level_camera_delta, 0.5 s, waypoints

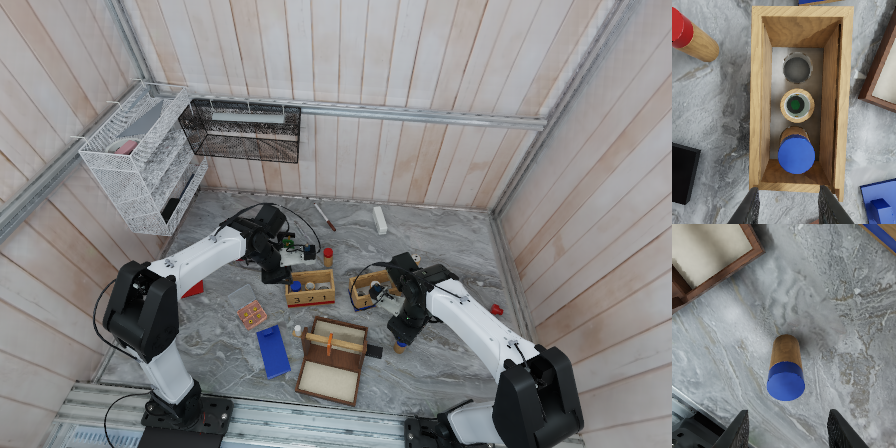R 183 770 300, 0 100 0, 68 0 73, 47. L -118 762 449, 36 93 8, 15 3 -99, 37. Camera 880, 1 77 64, 100 -2 0

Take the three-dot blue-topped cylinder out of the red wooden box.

R500500500499500500501 L496504492497504500499
